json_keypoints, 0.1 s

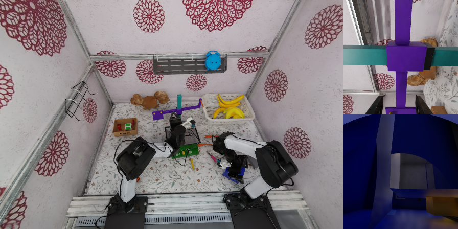R 115 -312 86, -41 -57 -71, 84 -55 -4, 90. L 429 53 207, 99 15 -1, 0 -2 -100, 42. Camera -121 67 881, 64 -1 -77, -3 -100 -2
{"right": {"points": [164.0, -243.8, 171.6, 69.2, -282.3, 88.1, 161.5, -342.5, 83.9]}, "left": {"points": [310.8, 34.6, 207.4, 429.4, 51.9, 175.6, 429.6, 53.1, 237.6]}}

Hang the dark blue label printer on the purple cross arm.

{"right": {"points": [172.7, -233.6, 182.2, 79.7, -270.1, 95.6, 173.1, -330.8, 92.6]}, "left": {"points": [310.8, 34.6, 207.4, 429.4, 51.9, 175.7, 429.6, 53.1, 237.5]}}
